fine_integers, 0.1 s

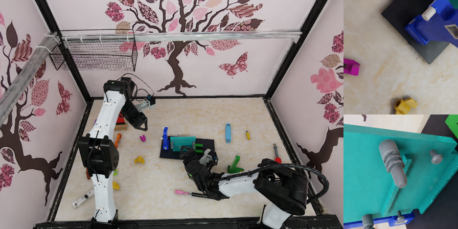R 294 -12 86, 88 28 -38, -29 -31 -90, 89. L 394 189 193, 0 -34 -94, -77 -60 21, 47. Camera -126 64 894, 64 -1 -77, -3 -100 0
29437,-1182,8621,-18063,10505,-9367,8920,39448,18913,19307,25544,-12049,2113,4743

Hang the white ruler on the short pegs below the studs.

29453,-1175,8623,-18061,10506,-9366,8920,38805,23167,19547,27040,-10202,1661,4830
